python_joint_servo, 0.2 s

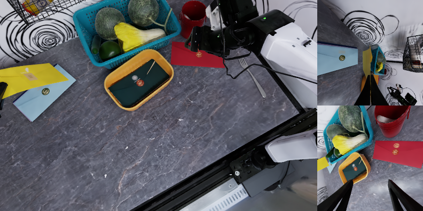R joints -1 90 74 -42 -13 32, 401 -276 186, 52 20 -83, -37 -82 -43, 76. L joints 10 115 91 -14 43 -48, 546 293 205, 69 -57 -45, 19 -46 87, 3. Camera 138 11 743, 26 -14 -96, -48 -88 0
right.servo_j([-0.011, 1.568, 1.296, -0.740, -0.220, 0.560])
right.gripper.move(0.076)
left.servo_j([0.178, 2.012, 1.583, -0.247, 0.750, -0.836])
left.gripper.move(0.003)

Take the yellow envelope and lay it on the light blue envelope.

right.servo_j([0.035, 1.690, 1.321, -0.686, 0.175, 0.558])
left.servo_j([0.207, 2.154, 1.667, -0.281, 0.780, -0.748])
left.gripper.move(0.000)
